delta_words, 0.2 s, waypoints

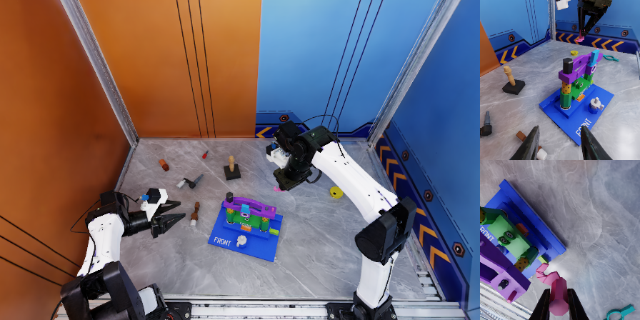R 138 656 462, -14 98 16, 83 3 56, 15. L -193 667 381, 86 25 45, 46 0 -89, 44. Camera 872, -1 75 66, 100 1 0

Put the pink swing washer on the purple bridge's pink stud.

R left 28 up 25 near 19 tipaway 3 ccw 25 tipleft 2 close 15 L right 0 tipaway 0 close 1
